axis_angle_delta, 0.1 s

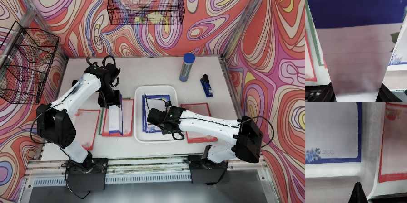R 160 -126 120, 31 -16 -94, 6 -98 19, 0. L 265 167 152, -8 -9 -99, 8 -99 9, 50. Camera -128 -10 900, 49 -3 -87, -3 -100 1

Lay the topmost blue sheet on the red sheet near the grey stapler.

left position: -1.3 9.2 1.8; rotation: 0.39 -0.74 -0.55 6.3; gripper: 4.5
